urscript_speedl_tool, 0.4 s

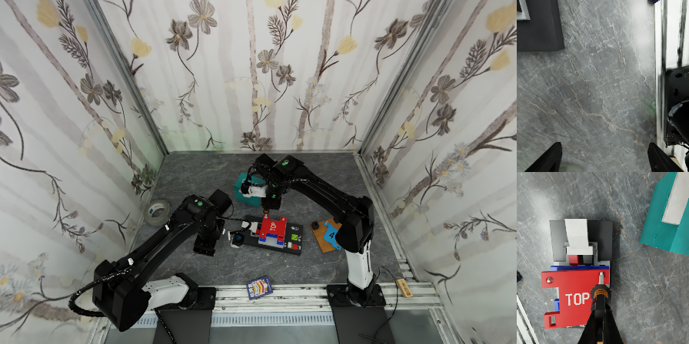R 36 720 418, -20 98 3, 19 1 98, 7. L -163 750 281, -2 100 -1, -20 -1 -98, 80. Camera 908, 0 78 63, 100 0 0

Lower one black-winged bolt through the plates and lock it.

speedl(in_tool([-0.005, 0.000, -0.002, 0.00, 0.00, 0.00]), a=5) # right
rq_move(255) # right
speedl(in_tool([0.000, 0.000, 0.000, 0.00, 0.00, 0.00]), a=5) # left
rq_move(43) # left
